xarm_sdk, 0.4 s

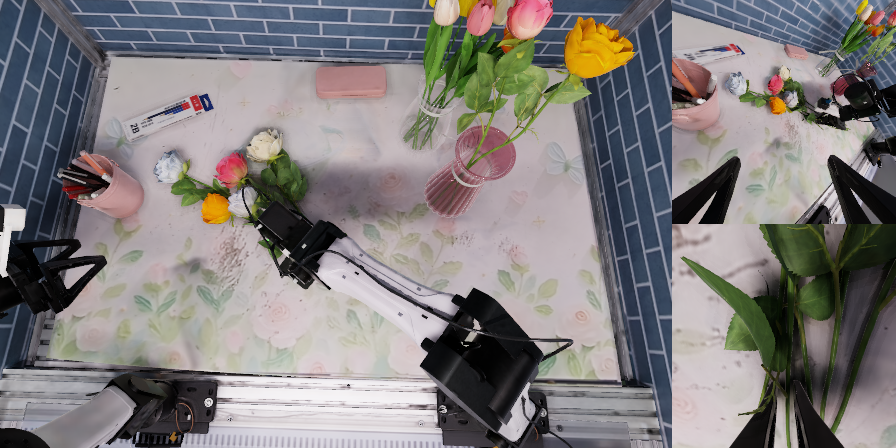R 270 50 14, 11 14 -98, 81 -59 1, 17. L 236 380 196, 59 -59 -54, -35 -80 49, 92. Camera 146 -9 747, 26 0 -96, 3 -100 1
right.set_servo_cartesian([269.5, 49.8, 14.2, 179.3, -10.3, 54.1])
right.set_gripper_position(154)
left.set_servo_cartesian([236.0, 379.8, 195.6, 137.9, -42.8, 7.9])
left.set_gripper_position(850)

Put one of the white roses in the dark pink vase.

right.set_servo_cartesian([268.7, 48.7, 13.1, 179.7, -10.3, 53.7])
right.set_gripper_position(0)
left.set_servo_cartesian([236.2, 380.0, 195.8, 137.9, -42.8, 7.9])
